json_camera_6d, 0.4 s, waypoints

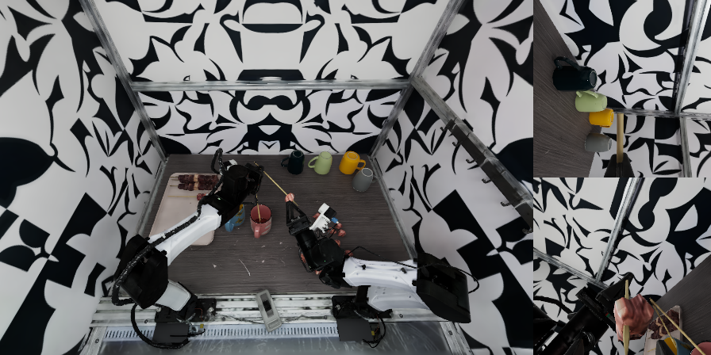R 81 94 728, -36 -83 43, 34 31 89, 52. L -21 -33 827, 43 -52 74, 22 -74 -64, 3. Camera 909, 1 -62 -78
{"right": {"position": [0.081, 0.094, 0.728], "rotation": [0.868, -0.465, -0.173, 0.343, 0.311, 0.886], "gripper": 0.052}, "left": {"position": [-0.021, -0.033, 0.827], "rotation": [-0.875, -0.437, 0.207, 0.216, -0.736, -0.642], "gripper": 0.003}}

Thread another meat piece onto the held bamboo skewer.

{"right": {"position": [0.110, 0.154, 0.744], "rotation": [0.705, -0.666, -0.245, 0.556, 0.303, 0.774], "gripper": 0.052}, "left": {"position": [-0.039, -0.041, 0.834], "rotation": [-0.894, -0.408, 0.184, 0.208, -0.743, -0.636], "gripper": 0.000}}
